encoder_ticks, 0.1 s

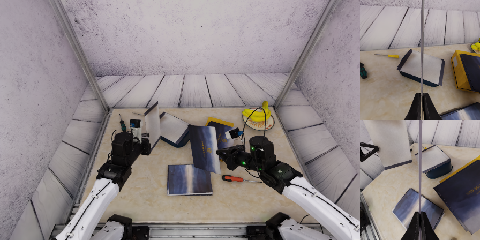R joints 29 56 44 -17 -20 12, 262 -94 232, 56 70 -45, 62 -71 -34, 2. L joints -13 55 43 -10 4 -6, 335 216 253, 89 -27 -37, -25 -96 11, 1. Camera -130 58 880, 66 1 -75, 0 -100 -2
2380,2687,2546,1858,1816,2186,2,1900,2678,2537,1935,2088,1975,1

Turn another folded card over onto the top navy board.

2596,2697,2654,1639,2173,2032,0,1770,2666,2617,1708,1804,2283,0
